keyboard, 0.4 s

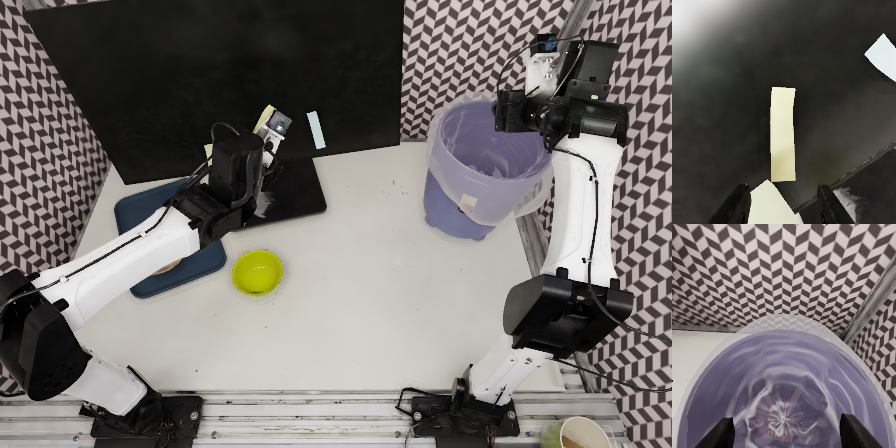R 331 490 581, -3 57 82, 100 -3 6, 63. L -146 553 547, -1 28 96, 81 56 -16, 42. Camera 861, 1 84 55, 100 -1 0

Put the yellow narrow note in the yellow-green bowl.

R> a4 r10 s27 i1 e1 z29 L> a1 f1 x1
